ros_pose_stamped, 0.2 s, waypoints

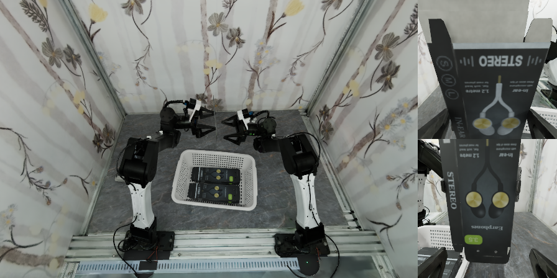R 432 -6 200, -8 99 10, 99 9 -6, 94. L 420 53 270, 1 -100 7, -100 -1 5, 90. Camera -155 44 883, 61 3 -79, 2 -100 -2
right_pose: {position: {x: 0.4316, y: -0.0063, z: 0.1995}, orientation: {x: -0.471, y: -0.480, z: -0.483, w: 0.561}}
right_gripper: {position: 0.0940}
left_pose: {position: {x: 0.4197, y: 0.0526, z: 0.2698}, orientation: {x: 0.496, y: -0.468, z: 0.507, w: 0.527}}
left_gripper: {position: 0.0897}

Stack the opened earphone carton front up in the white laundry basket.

right_pose: {position: {x: 0.4330, y: -0.0081, z: 0.2040}, orientation: {x: -0.462, y: -0.485, z: -0.491, w: 0.557}}
right_gripper: {position: 0.0950}
left_pose: {position: {x: 0.4234, y: 0.0527, z: 0.2633}, orientation: {x: 0.489, y: -0.471, z: 0.518, w: 0.521}}
left_gripper: {position: 0.0871}
